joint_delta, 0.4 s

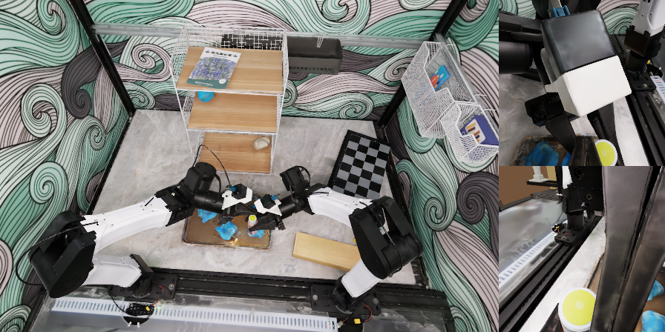R joints 31 95 47 -19 -74 -65, 170 -11 137, -40 88 -25, 91 42 -1, 27. L joints -39 76 40 3 47 27, 189 -14 184, -3 -93 -37, -100 4 -2, 0. Camera -132 -21 894, 56 3 -83, 6 -100 1

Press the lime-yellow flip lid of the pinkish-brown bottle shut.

R500500499507501503473 L496495498483533503500
